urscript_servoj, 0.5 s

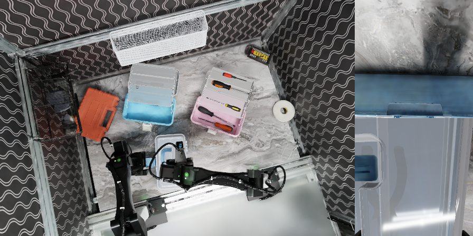R joints 69 117 103 -66 15 80, 193 86 127, 29 6 -95, -18 -98 -12, 78. L joints 1 86 58 -68 26 -78, 227 235 106, -7 -44 -89, 99 -16 0, 59. Camera 212 85 1246, 17 -4 -98, -26 -97 0
servoj([1.2125, 2.0487, 1.8039, -1.1559, 0.2557, 1.3878]) # right
rq_move(42) # right
servoj([0.0189, 1.5066, 1.0171, -1.1855, 0.4600, -1.3537]) # left
rq_move(92) # left

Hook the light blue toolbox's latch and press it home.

rq_move(48) # right
servoj([0.0779, 1.5569, 0.9757, -1.1311, 0.4452, -1.2709]) # left
rq_move(90) # left
